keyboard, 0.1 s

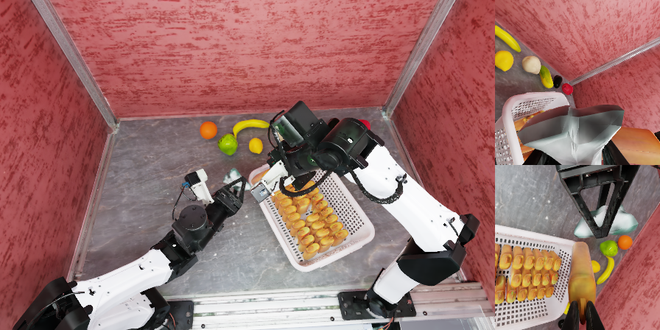R 55 579 369, -40 86 32, -61 -51 61, 5. L -36 655 382, 52 4 85, 43 -88 -22, 41. Camera 890, -1 83 56, 100 2 0

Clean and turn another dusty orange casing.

R> d10 f10 k2 e2 l1 x5 L> r1 x11
